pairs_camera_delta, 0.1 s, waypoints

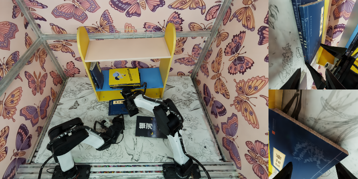R -34 143 983, -16 37 92, 47 84 -26, 75. L -81 192 914, 24 -47 85, -2 -88 -48, 46. Camera 882, -1 -64 -77

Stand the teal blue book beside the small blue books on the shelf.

R: position x=+4 y=-29 z=-10 rotation rx=+2.1 ry=-0.7 rz=+1.5 grip=-1 | L: position x=-2 y=-18 z=+22 rotation rx=-0.3 ry=+0.1 rz=+0.0 grip=-1
